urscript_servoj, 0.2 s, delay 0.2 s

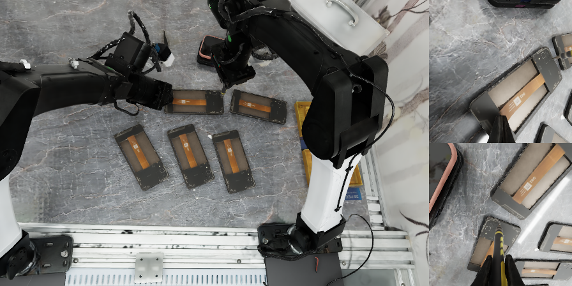R joints 23 121 105 -73 0 91, 377 -139 94, -1 0 -100, -93 -38 1, 14. L joints -31 117 68 -8 25 -13, 365 0 22, 20 -61 -77, -51 -73 45, 0. Camera -8 10 707, 34 -17 -93, -6 -99 15
servoj([0.3971, 2.1152, 1.8314, -1.2738, -0.0030, 1.5900]) # right
rq_move(217) # right
servoj([-0.5445, 2.0352, 1.1861, -0.1359, 0.4280, -0.2230]) # left
rq_move(255) # left

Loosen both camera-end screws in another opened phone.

servoj([0.3966, 2.1413, 1.8082, -1.2612, 0.0098, 0.5035]) # right
rq_move(255) # right
servoj([-0.5481, 2.0504, 1.1805, -0.1645, 0.3993, -0.2298]) # left
